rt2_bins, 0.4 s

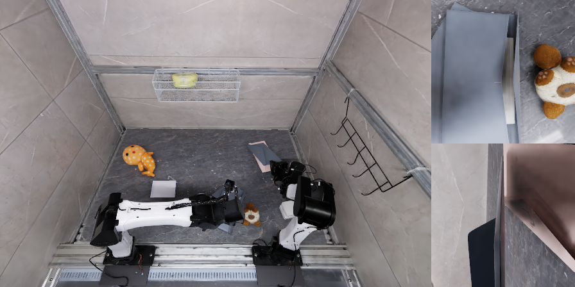R 414 -349 90, 90 24 -35, -34 -7 -94, 5. L 138 -95 174, 50 -31 -81, -39 -91 11, 59. Camera -141 -40 894, 65 -1 -76, 0 -100 1

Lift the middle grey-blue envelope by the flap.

0 128 128 121 128 127 128 255 138 117 95 128 128 129 116
